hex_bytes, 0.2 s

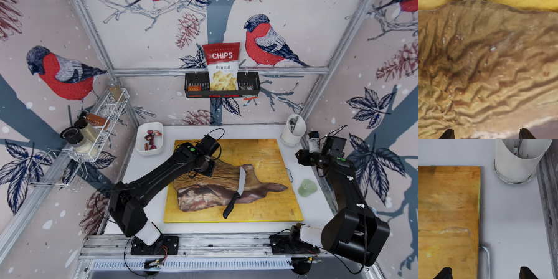R 452 679 473, 0 72 70, 100 0 0, 53. L -28 691 406, 11 93 35, 93 2 -36, 50. Camera 876, -1 76 65, 100 1 0

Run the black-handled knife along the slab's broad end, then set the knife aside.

8008008008008008005EF6E1A8C7AB7BB77A8C766E
